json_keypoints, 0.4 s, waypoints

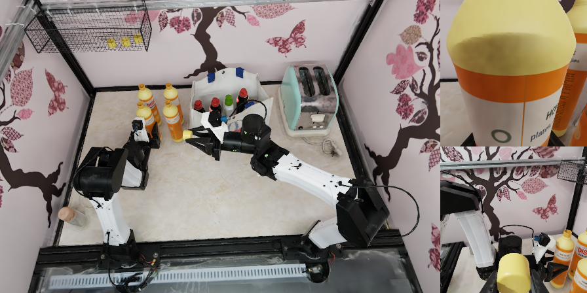R 265 67 328, 20 98 -1, 98 -20 -1, 27. L 464 258 112, 99 -10 -5, -10 -99 1, 46. Camera -136 -8 962, 50 -1 -87, -4 -100 -2
{"right": {"points": [241.9, -50.3, 329.4, 242.4, 72.0, 328.6, 288.5, 62.7, 328.1]}, "left": {"points": [344.7, 270.0, 117.9, 460.7, 225.1, 112.1, 467.3, 290.7, 111.5]}}

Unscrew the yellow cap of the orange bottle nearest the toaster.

{"right": {"points": [242.0, -50.2, 329.2, 255.8, 69.4, 328.2, 275.4, 65.5, 328.0]}, "left": {"points": [348.8, 270.6, 117.7, 463.5, 211.5, 110.3, 472.6, 306.8, 110.2]}}
